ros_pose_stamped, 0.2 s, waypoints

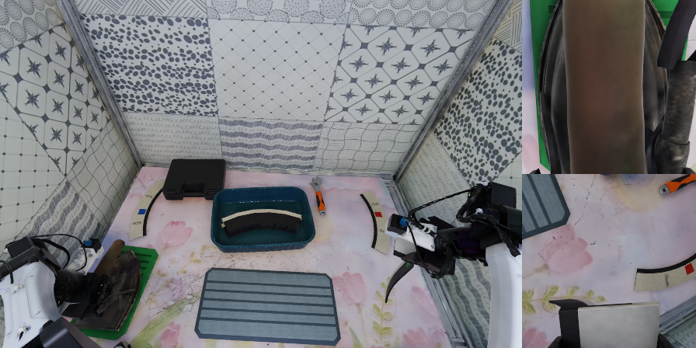R 245 -333 283, 38 24 -89, 89 -35 29, 56. L 169 454 113, 23 -2 -97, -3 -100 2, 79. Camera -55 14 820, 69 1 -72, 4 -100 2
right_pose: {position: {x: 0.2454, y: -0.3331, z: 0.2830}, orientation: {x: 0.788, y: 0.570, z: 0.231, w: 0.017}}
right_gripper: {position: 0.0557}
left_pose: {position: {x: 0.1693, y: 0.4535, z: 0.1127}, orientation: {x: 0.993, y: -0.012, z: 0.114, w: 0.011}}
left_gripper: {position: 0.0789}

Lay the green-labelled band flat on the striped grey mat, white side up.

right_pose: {position: {x: 0.2225, y: -0.2892, z: 0.2800}, orientation: {x: 0.740, y: 0.630, z: 0.237, w: 0.000}}
right_gripper: {position: 0.0443}
left_pose: {position: {x: 0.1693, y: 0.4535, z: 0.1127}, orientation: {x: 0.993, y: -0.013, z: 0.114, w: 0.010}}
left_gripper: {position: 0.0782}
